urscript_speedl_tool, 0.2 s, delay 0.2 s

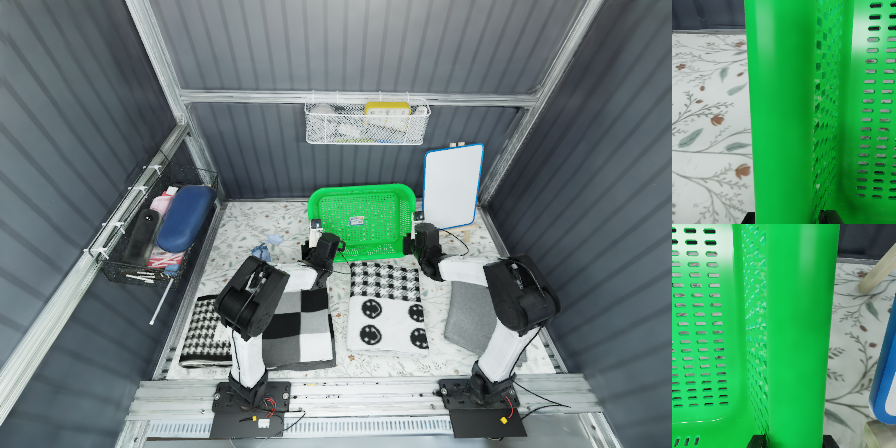R 282 769 611, 4 48 87, 100 -8 1, 22. L -73 771 582, -23 44 87, 97 10 21, 24. Camera 864, 1 76 65, 100 -1 0

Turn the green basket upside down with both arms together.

speedl(in_tool([-0.107, 0.001, 0.011, 0.05, 0.10, -0.03]), a=5) # right
rq_move(225) # right
speedl(in_tool([-0.110, -0.014, 0.005, -0.14, 0.11, 0.03]), a=5) # left
rq_move(220) # left
